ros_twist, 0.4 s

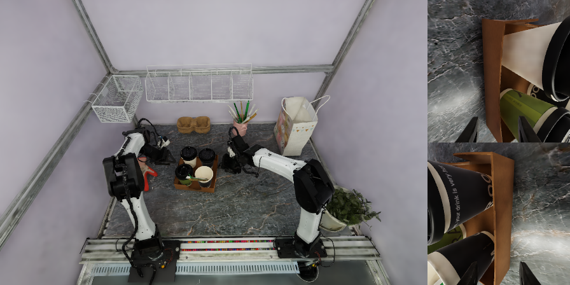R 341 12 95, 18 54 -82, -11 -82 -56, 40. L 381 282 101, 5 -58 -81, -10 -81 57, 39. Camera -117 50 866, 63 1 -77, -1 -100 -2

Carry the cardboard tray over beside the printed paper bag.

right_twist: {linear: {x: 0.017, y: 0.052, z: -0.091}, angular: {x: 0.00, y: 0.00, z: 0.01}}
right_gripper: {position: 0.039}
left_twist: {linear: {x: 0.007, y: -0.056, z: -0.089}, angular: {x: 0.00, y: 0.00, z: 0.00}}
left_gripper: {position: 0.039}
